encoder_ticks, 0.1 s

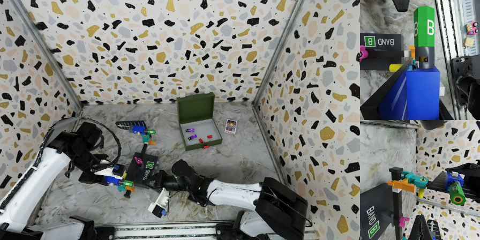R joints 59 80 33 29 -22 -100, 154 71 181, 14 94 -30, -2 30 95, 0. L joints -16 72 74 -92 17 85, 158 209 220, -8 -28 -96, -98 20 2, 32. Camera -119 -55 884, 64 -2 -77, -3 -100 0
2719,2957,2422,2372,1793,911,0,1863,2870,2888,1003,2236,3012,32

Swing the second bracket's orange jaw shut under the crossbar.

2719,2957,2422,2372,1793,911,0,1834,2871,2888,1017,2235,2984,0
